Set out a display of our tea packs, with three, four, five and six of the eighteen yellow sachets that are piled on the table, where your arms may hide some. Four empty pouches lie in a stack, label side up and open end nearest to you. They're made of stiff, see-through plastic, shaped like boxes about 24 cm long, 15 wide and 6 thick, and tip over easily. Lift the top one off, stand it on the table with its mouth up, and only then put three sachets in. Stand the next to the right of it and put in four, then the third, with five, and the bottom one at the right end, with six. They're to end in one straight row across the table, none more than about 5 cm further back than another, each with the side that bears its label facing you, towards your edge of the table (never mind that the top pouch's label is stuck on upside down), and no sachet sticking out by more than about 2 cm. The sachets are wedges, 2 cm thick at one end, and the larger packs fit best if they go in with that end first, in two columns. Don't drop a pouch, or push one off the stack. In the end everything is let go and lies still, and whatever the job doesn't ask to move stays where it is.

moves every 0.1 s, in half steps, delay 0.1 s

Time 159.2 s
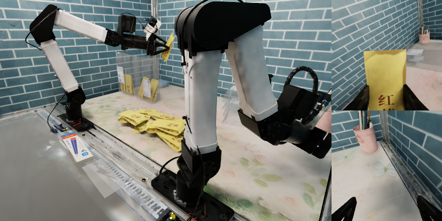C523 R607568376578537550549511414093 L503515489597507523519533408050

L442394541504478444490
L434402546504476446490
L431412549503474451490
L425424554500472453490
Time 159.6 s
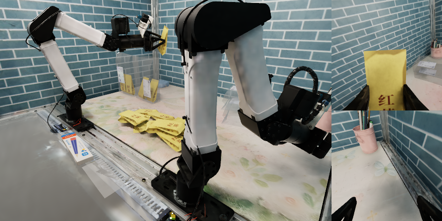C523 R607568376578537550549511414093 L497509497594491532533527410050

L421434556497470456490
L415444558495468460490
L413452560493466463490
L414460557492466466490
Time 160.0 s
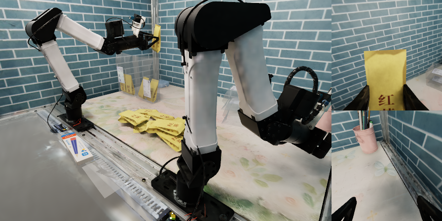C523 R607568376578537550549511414093 L489508506588484544546518413050

L412468558492466469490
L431466538497474473490
L443484530496478479490
L451504524493480484490
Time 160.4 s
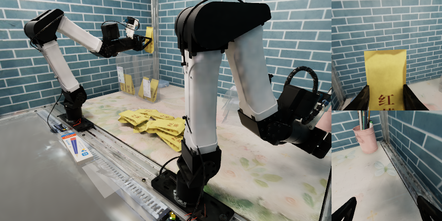C523 R607568376578537550549511414093 L480511515580483557559508420050

L448520527490480487490
L458504520496484487490
L463500516497486489490
L467498512502486490490
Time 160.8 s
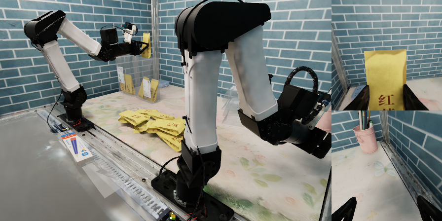C523 R607568376578537550549511414093 L476518518577488563564503423050

L467502512500486492490
L469502510502488493490
L471492511503488492490
L476490509505490490490
